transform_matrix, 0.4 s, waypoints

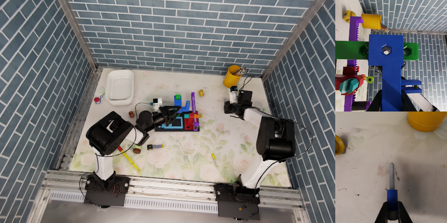R 472 -297 51, 64 12 -76, 15 -99 -2, 14. L 347 -2 167, 56 -83 6, 2 8 100, 24. Camera -107 35 911, 51 2 -86, 7 -100 2
right matrix: 0.750 0.151 0.644 0.472 0.100 -0.988 0.115 -0.297 0.654 -0.022 -0.756 0.051; gripper: 0.014
left matrix: 0.830 0.023 0.557 0.347 0.554 0.084 -0.829 -0.002 -0.066 0.996 0.057 0.167; gripper: 0.024

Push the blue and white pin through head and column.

right matrix: 0.629 0.530 0.568 0.458 0.365 -0.847 0.387 -0.248 0.686 -0.036 -0.727 0.093; gripper: 0.000
left matrix: 0.827 0.016 0.562 0.346 0.560 0.076 -0.825 -0.004 -0.056 0.997 0.054 0.167
